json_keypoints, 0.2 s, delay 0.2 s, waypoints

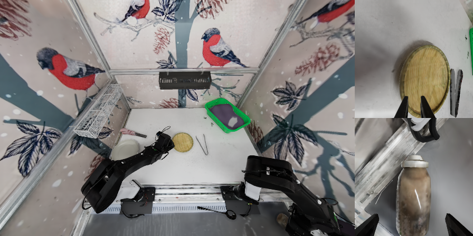R -134 -500 68, -23 -23 -94, -68 73 -1, 94. L 300 108 76, 60 -35 -72, 27 -76 59, 19. Camera -52 63 795, 64 0 -77, -1 -100 -1
{"right": {"points": [-106.9, -472.3, 181.5, -95.4, -542.0, 68.9, -173.5, -458.8, 67.3]}, "left": {"points": [228.8, 150.0, 163.1, 305.6, 93.4, 87.7, 295.2, 123.4, 64.7]}}

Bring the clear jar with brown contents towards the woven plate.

{"right": {"points": [-108.9, -475.0, 160.4, -98.5, -545.0, 47.8, -176.8, -461.2, 46.9]}, "left": {"points": [209.3, 152.8, 167.6, 284.7, 98.6, 89.0, 273.0, 129.9, 66.5]}}
